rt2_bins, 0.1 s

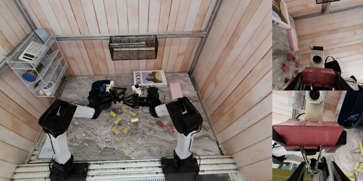R 333 -6 180, 10 99 -5, 25 -7 -97, 43. L 390 -10 203, 37 -93 8, -18 1 98, 50. Camera -142 -72 857, 64 -1 -77, -4 -100 -2

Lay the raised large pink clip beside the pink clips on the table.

0 128 128 128 128 128 128 133 128 128 128 128 128 128 131
